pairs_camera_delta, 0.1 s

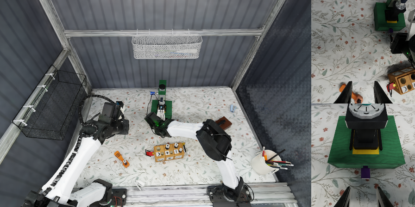R 30 107 969, 4 -18 98, 100 6 -3, 39. L -158 113 759, 18 9 98, 98 2 -18, 31. Camera 880, -1 -63 -77

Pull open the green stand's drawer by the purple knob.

R: position x=+3 y=+0 z=+1 rotation rx=+0.4 ry=+0.9 rz=+0.1 grip=+1 | L: position x=-15 y=-17 z=-1 rotation rx=+6.6 ry=+3.9 rz=+7.8 grip=+1
